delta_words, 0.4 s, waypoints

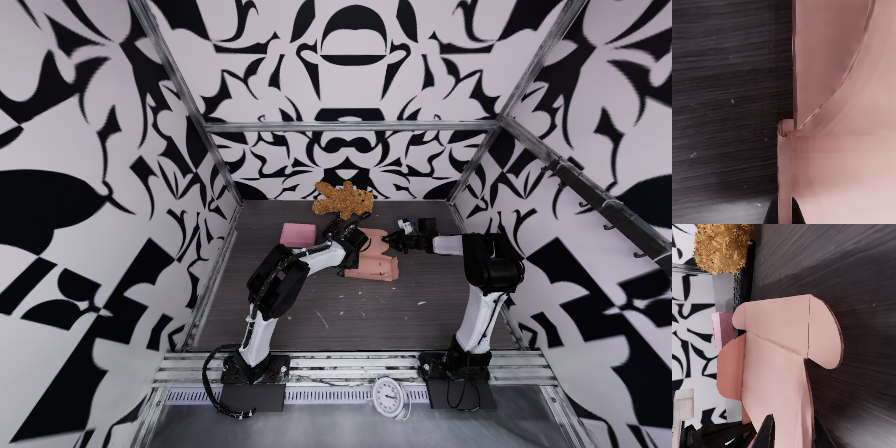R 220 747 502, -80 48 36, 49 87 -7, 20. L 46 771 409, 7 94 34, 99 -3 -12, 5. Camera 802, 0 78 62, 100 0 0

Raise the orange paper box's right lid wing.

R left 2 down 2 near 8 ccw 1 tipleft 2 close 20 L down 8 away 4 tipnear 1 cw 1 close 4
